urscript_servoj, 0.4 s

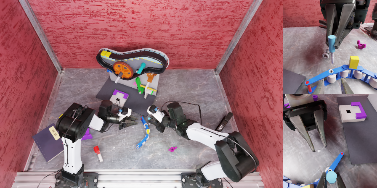R joints 30 84 36 7 -28 -21, 287 -57 107, 36 73 -57, 90 -44 0, 12. L joints -20 117 41 50 69 24, 294 24 77, -5 -99 -16, -100 5 2, 26. Camera -132 21 962, 57 -3 -82, -1 -100 3
servoj([0.5209, 1.4576, 0.6330, 0.1271, -0.4948, -0.3677]) # right
rq_move(221) # right
servoj([-0.3537, 2.0440, 0.7143, 0.8681, 1.2026, 0.4153]) # left
rq_move(184) # left

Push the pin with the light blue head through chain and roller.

servoj([0.5286, 1.4806, 0.6308, 0.2100, -0.5280, -0.3500]) # right
rq_move(255) # right
rq_move(185) # left
